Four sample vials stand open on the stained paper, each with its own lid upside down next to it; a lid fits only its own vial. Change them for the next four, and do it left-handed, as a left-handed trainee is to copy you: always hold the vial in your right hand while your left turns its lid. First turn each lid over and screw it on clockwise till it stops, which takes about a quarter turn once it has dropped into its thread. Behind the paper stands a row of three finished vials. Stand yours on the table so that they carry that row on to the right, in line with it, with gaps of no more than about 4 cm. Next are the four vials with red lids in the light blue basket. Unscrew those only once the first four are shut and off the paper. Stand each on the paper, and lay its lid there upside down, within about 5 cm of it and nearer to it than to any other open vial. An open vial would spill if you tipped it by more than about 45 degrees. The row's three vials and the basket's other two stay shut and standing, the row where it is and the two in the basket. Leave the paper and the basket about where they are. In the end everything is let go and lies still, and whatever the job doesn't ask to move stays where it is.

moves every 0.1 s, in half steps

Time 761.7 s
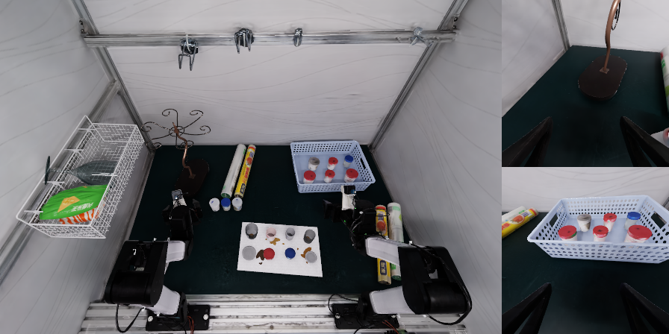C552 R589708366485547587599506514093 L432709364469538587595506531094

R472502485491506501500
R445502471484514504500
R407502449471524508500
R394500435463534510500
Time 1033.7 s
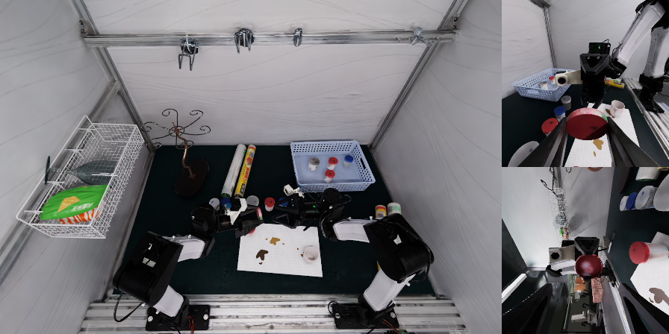C552 R523684340400499494499600501090 L512683337597500522522499403053

R452504495 L501496502
R439500494 L500498500503500500490
R442494498 L500496500
R450490502504504502500 L500498500502500499504
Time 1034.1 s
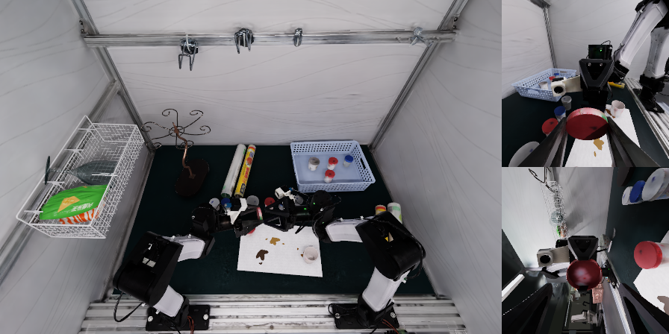C552 R515686338400500492500600500090 L512683338597501522522499403053

R462492505503506500500
R472492505503506500500 L500498500502500499490
R482492506
R487492507
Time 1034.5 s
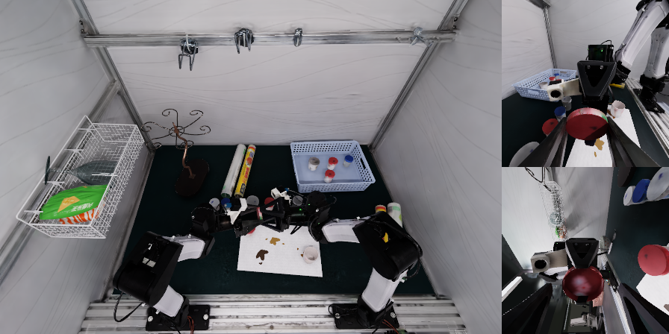C552 R511686338400500493500600500090 L512683338597500522522499403053

R492490506 L500500500500500500504
R491490504
R492490503 L500502500500500500490
R492490503
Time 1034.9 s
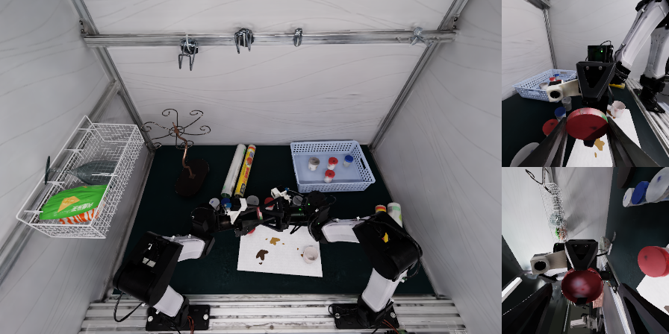C552 R511686338400500494500600500090 L512683338597500522522500403053

R494492502 L500502500500500500504
R496494501
R497496500 L500502500498500501490
hold
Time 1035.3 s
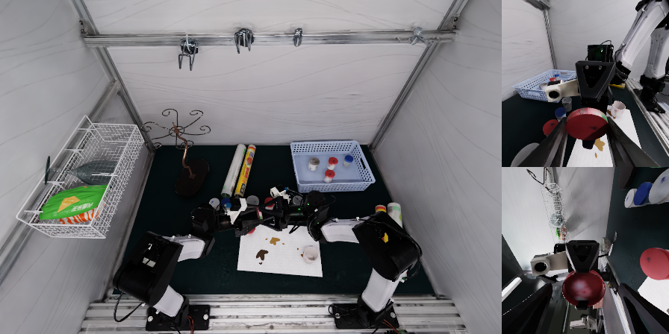C552 R510685338400500494500600501090 L512682338597500522522500403053

L500502500498500501504
hold
R500498500500500500460 L500502500498500501490
R500498500501500502460
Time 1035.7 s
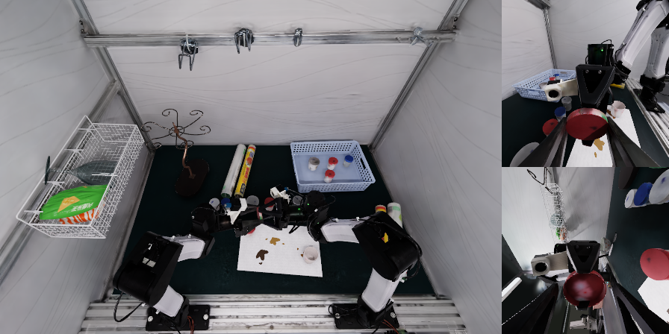C552 R510685338400500494500600501063 L512683338597500522522500403053

R500498500501500502471 L500500500500500500504
R500498500500500500491
R500498500500500500492 L500500500500500500490
R500498500500500500492
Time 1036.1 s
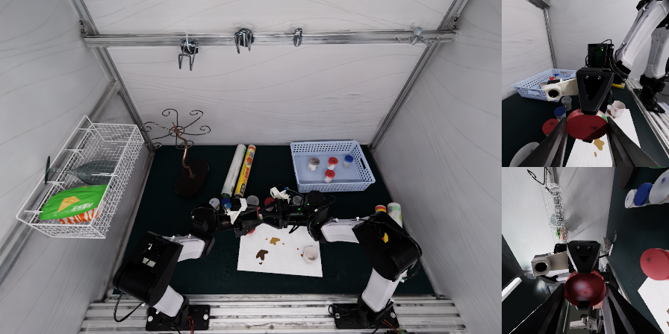C552 R510685338400500494500600501053 L512683338597500522522500403053

L500500500500500500540
L500500500500500500540
L500500500500500500528
hold
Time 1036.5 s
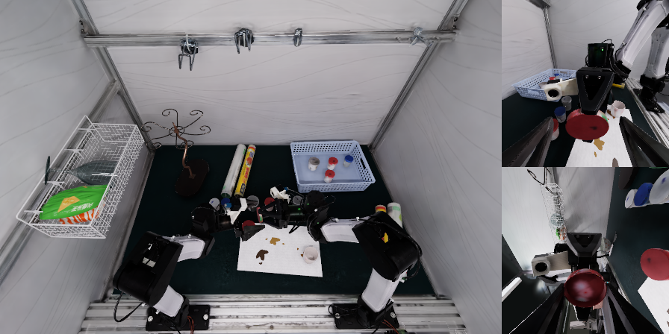C552 R510685338400500494500600501053 L512683338597500522522499403093

hold
hold
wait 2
R514498502 L485500496
R529498506 L473500493
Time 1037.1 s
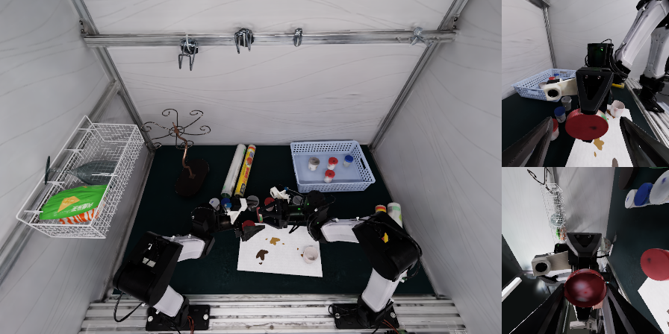C552 R510685338400500495500600501052 L511683338598500522522500402093

R552504507501500492490 L457504489497498507500
R570510504502502482490 L448510486493496515500
R586528490503504453490 L458526486478490538500
R592554473502506427490 L471548491463484561500
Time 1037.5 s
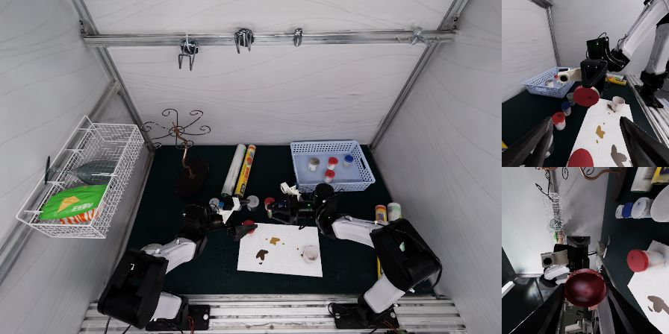C552 R520683342400509500509599506052 L505680337596507525525502403093

R600580460498508401490 L484568499446478583500
R613608456494516379490 L485592506435468601500
R636626446491520357490 L482616498424464616495
R657630437492524341490 L473626490419460627495
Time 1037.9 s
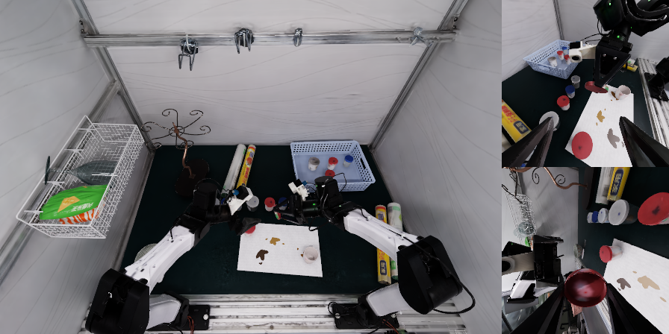C552 R528689342411544510545589506052 L508680341585544531536495407090

R671628429493524333490 L459628488419458634495
R677624424490522332490 L444630481422458635500
R666620430489520351490 L430622474427458629500
R655610445490522369490 L425604470433458622500
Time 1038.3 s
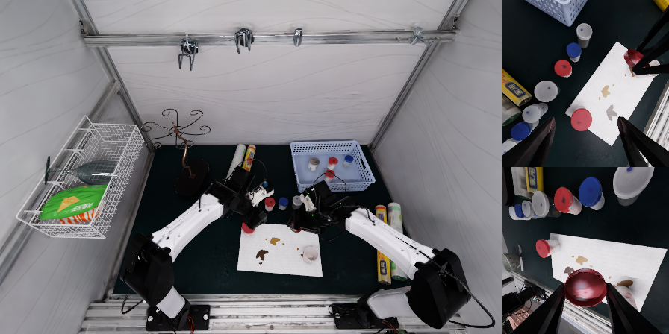C552 R546702334462591517592538500052 L509693344541589518553492416087

R623604466493518401490 L429576470446464600500
R594602477495516427490 L432552467458472579500
R569598483495514455490 L438532466472480554500
R547592486496512474490 L449516470481486536500
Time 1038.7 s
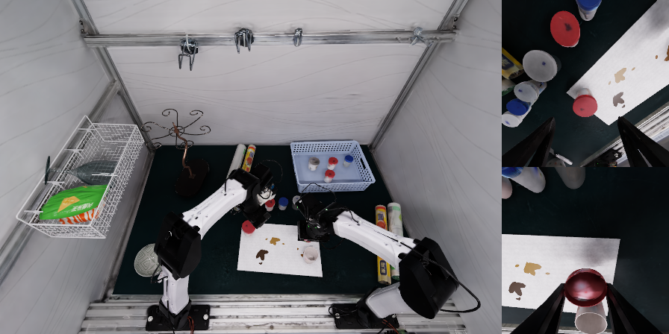C552 R558716331496599516600505496052 L505700343509600504564497423087

R527572493498508487490 L465512476488490524500
R516560496500506493490 L477512482492494516500
R512544496498506494490 L483512487493496515500
R511536492496506495490 L486512488494496512500
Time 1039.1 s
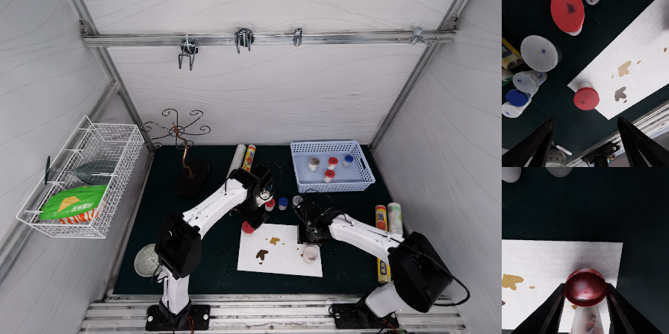C552 R558722332498598518600503495052 L503700341504600502566499424087

R513528488494504495490 L487512489494496509500
R517524483493504493490 L493508493496498505500
R518524480491504491490 L495504496
R519524479491504491490 L498504497
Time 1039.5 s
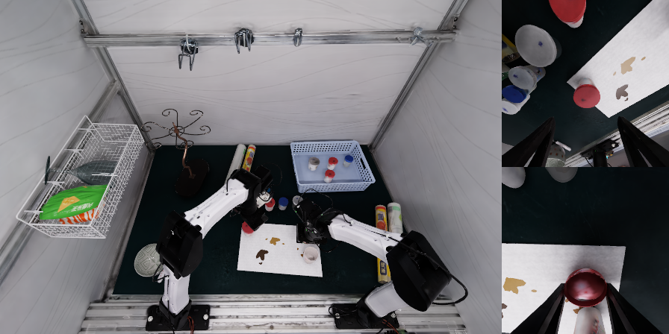C552 R558723333497598520600504495052 L501701340501600500567500425087

R521524478491504491490 L499504498
R521522478491504491490
R518518480491504494490
R511510487494504495490
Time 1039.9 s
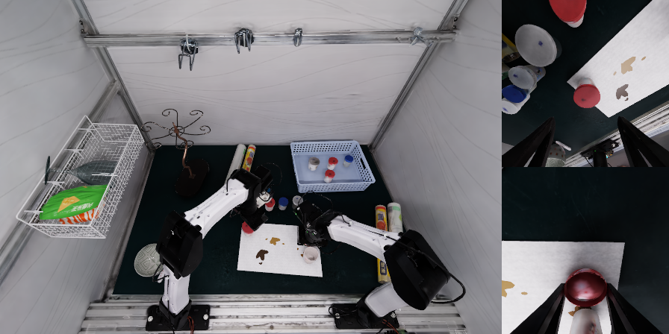C552 R559725331499598518600502494052 L501701340501600500567500425087

R507504493
R506502495
R503502498
R500500497
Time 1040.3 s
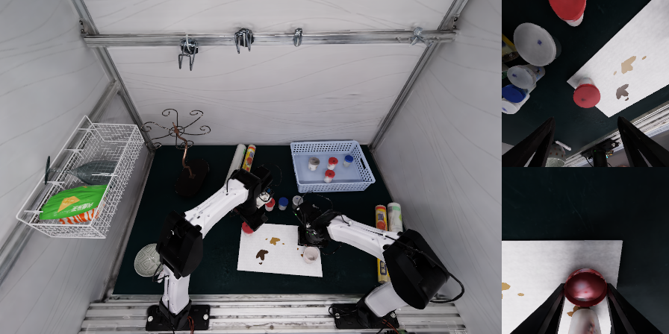C552 R560725331500599517600501493052 L501701340501600500567500425087

R502500499
hold
hold
hold
R500502500 L501518502
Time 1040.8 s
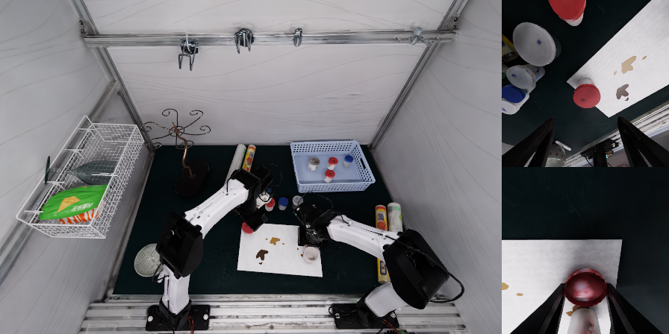C552 R560725331501599516600501492052 L501701340501600500567500425087

R498506501 L502534503
R500506500500498500528 L502552503
R498504501501498502528 L505558506
R497502502501498502519 L507552510
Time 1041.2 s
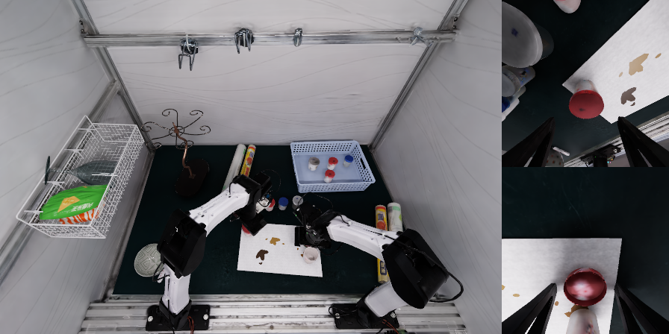C552 R560726330501599516600500492078 L500710339499600498567499425087

R497502502 L509542513
R497502502 L511526515505500496500
L508516511
R498488501 L506506508
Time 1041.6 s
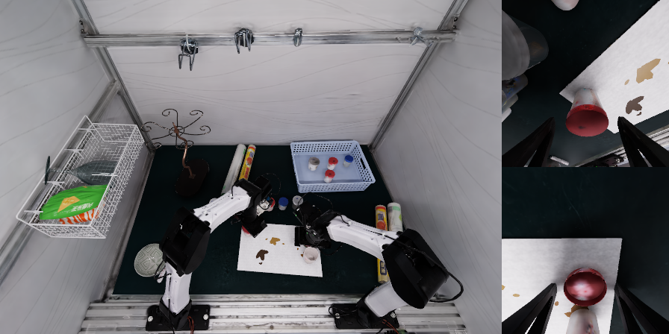C552 R560726330501599516600500493078 L501715340500600499567499425087

R498474501 L504502505
R498452501 L502498503
R497428502
R496408505
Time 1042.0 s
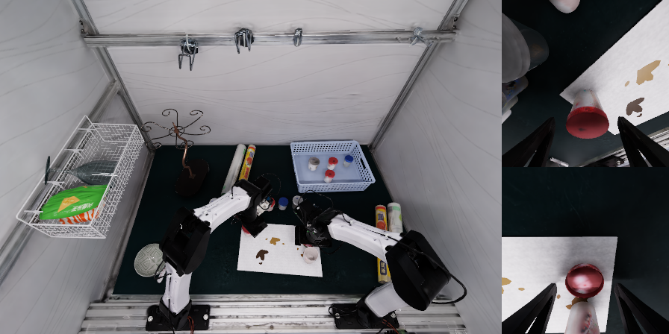C552 R560722330501599515600500493078 L501715340500600499567500425087

R497400502
R500418497
R504438492
R506462491
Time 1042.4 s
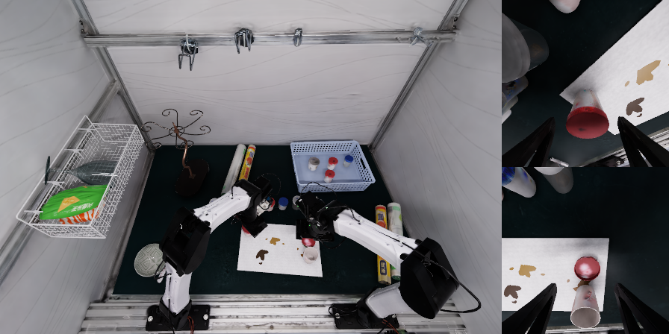C552 R560712331501599516600500493078 L501715340500600499567500425087

R503474493
R500476497
R497476502
R495474504
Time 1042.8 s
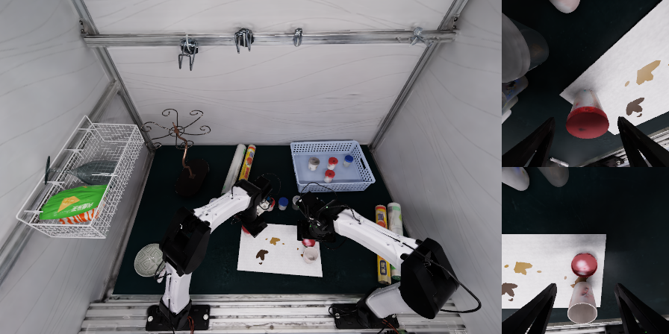C552 R561712330502599514600499493078 L501715340500600499567500425087

R495474506505500504500
R495478506505500504500
R495486504
R497496500
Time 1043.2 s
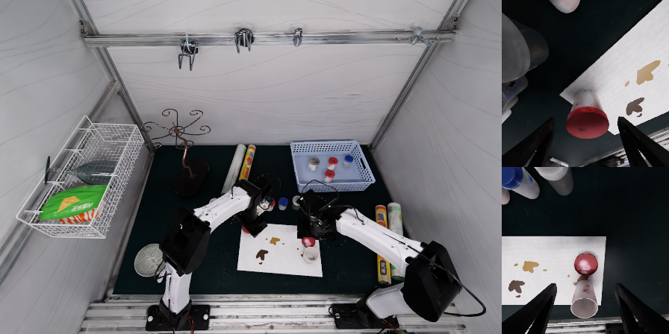C552 R560709331501599517600501493078 L501715340500600499567500425087

hold
hold
hold
hold
L501500502500500500460
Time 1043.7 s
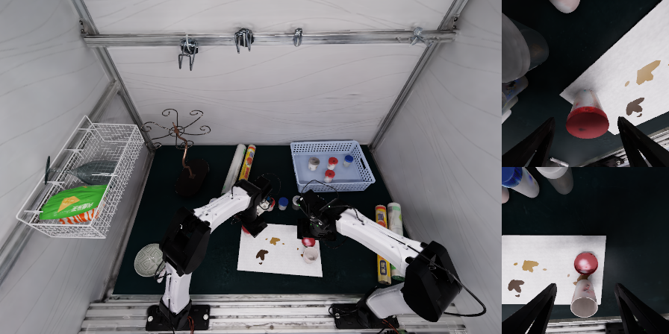C552 R560709330501599516600500493078 L501715340500600499567500425078

L501500502500500500460
L501500502502500499477
L501500502500500500493
L500500500500500500493
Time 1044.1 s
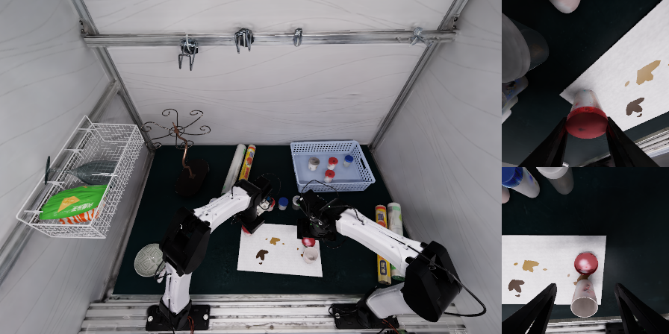C552 R560709330501599516600500493078 L501715340500600499567500425052

L500500500500500500494
R481494511512486513500 L501500502500500500504
R462488520525472524500
R436480531544450540500
R416476541557434552500
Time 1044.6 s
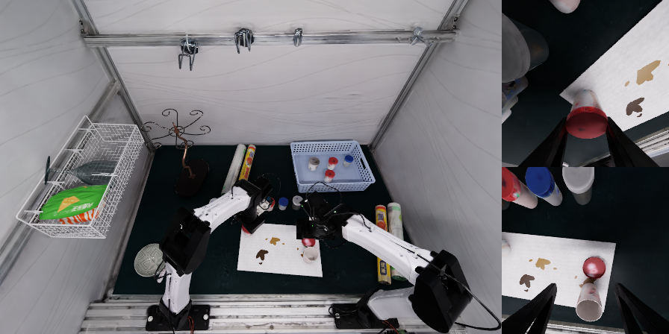C552 R556707332487595527599512506078 L501715340500600499567500425052

R399472551566422558500 L500474500
R387464562574416562500 L500448500
R382454565579414566505 L497412500
R379442565585412570505 L493390493500500500500
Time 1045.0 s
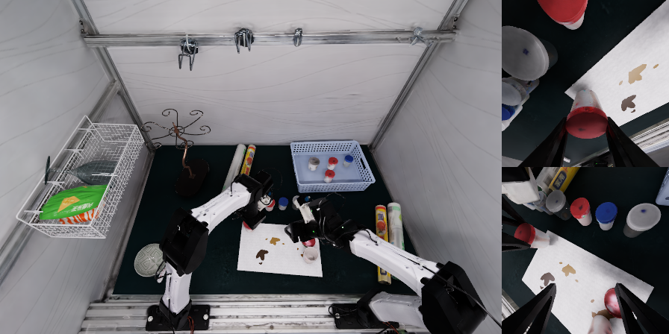C552 R543706338449576540583531546081 L503707343502600502567500425052

R375432563587410573500 L478386501504512485500
R376428557590408573500 L467392509507524473500
R381422546594408576500 L453402527517544451500
R385412536596408579500 L452404549526558430500
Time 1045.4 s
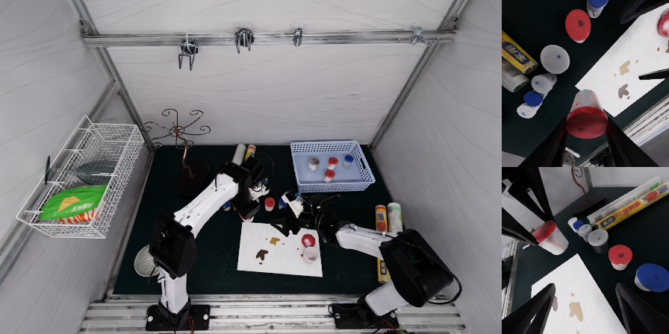C552 R526706349415542532547533582082 L498693347515599506559496419052

R394404527598410578500 L468424545527558431500
R403390526599412579500 L492446530525554443500
R431396510588428567505 L517470510516542461500
R460416492572444552505 L527480493510530473500
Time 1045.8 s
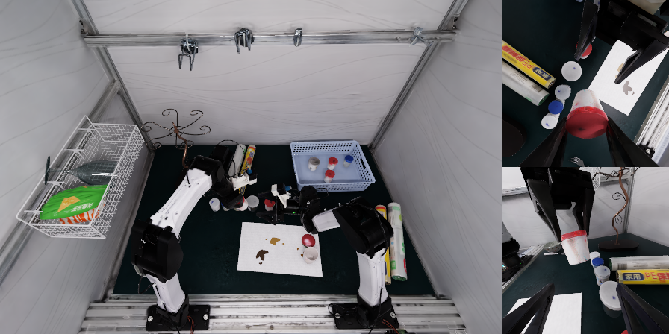C552 R509697357400502506506509599085 L492686353538592509541492409052

R489442474548464532500 L520482490506518481500
R502464472530478518500 L515486489505512487500
R508486477515488507500 L510486490502508489500
R508500487507494503500 L509488491503506490500
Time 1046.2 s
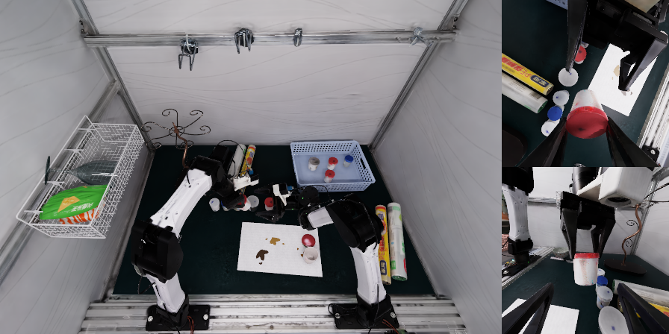C552 R508690355401491494495493600087 L494686353543590508535491407052

R507506493 L507486493501504492500
R508506494 L504488495503502493500
R506508495 L500490497
R505512496 L497494500
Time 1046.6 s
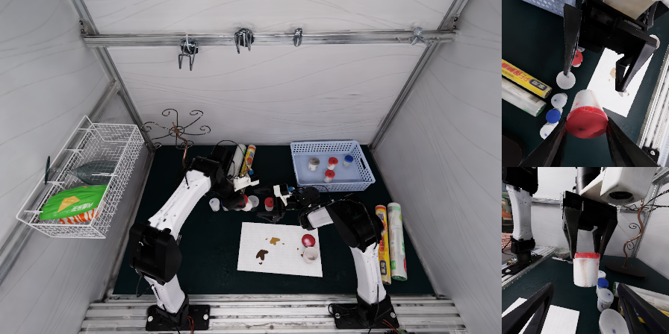C552 R508689354401490492493490599087 L495684352546588508533491406052

R504514499
R503514500 L497502502
R503510500
R501504502
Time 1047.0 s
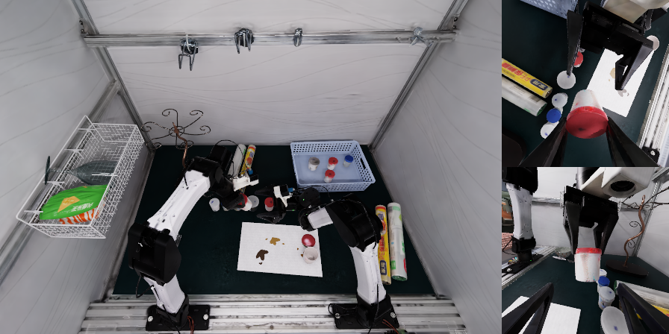C552 R509691354401491492493491599087 L495684352546588508534491406052

hold
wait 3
R485504503
R471508504
R454508504
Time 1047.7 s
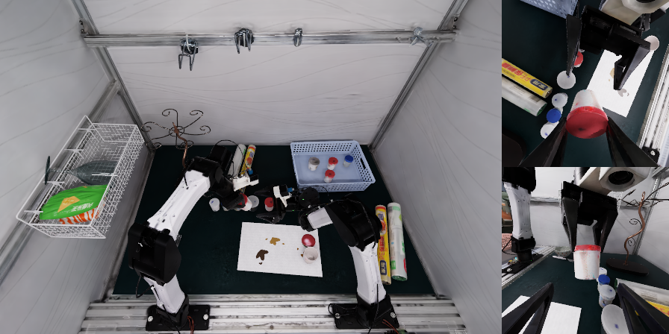C552 R508692354401492492493493600087 L495684352546588508534491406052

R440502506
R436494504
R442490505
R456490507
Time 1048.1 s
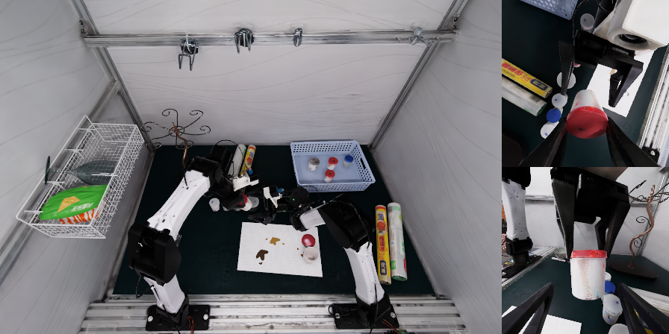C552 R499693353401492491492494599087 L495684352546588508534491406052

R467492509
R479494508
R486494508
R487494507
